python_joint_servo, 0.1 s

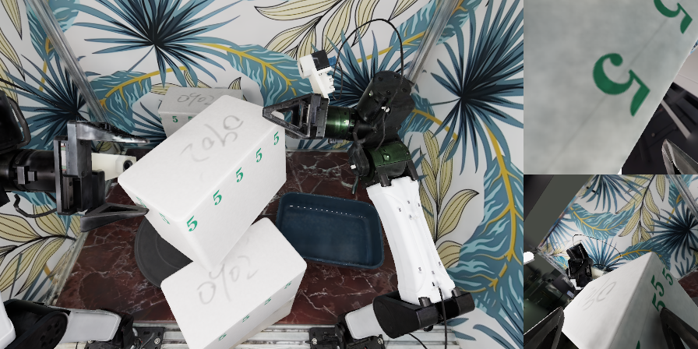R joints 15 84 111 -13 -72 55, 265 -72 581, 5 100 8, 73 2 -69, 94. L joints -13 78 137 -77 75 -113, 123 110 586, 1 -100 -9, 66 -6 75, 94. Camera -109 -55 877, 63 -1 -78, 0 -100 2
right.servo_j([0.256, 1.465, 1.934, -0.227, -1.254, 0.969])
right.gripper.move(0.094)
left.servo_j([-0.228, 1.368, 2.385, -1.335, 1.314, -1.969])
left.gripper.move(0.094)

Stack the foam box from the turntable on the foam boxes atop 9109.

right.servo_j([0.285, 1.336, 1.917, -0.405, -1.304, 0.855])
left.servo_j([-0.272, 1.387, 2.367, -1.263, 1.225, -1.925])
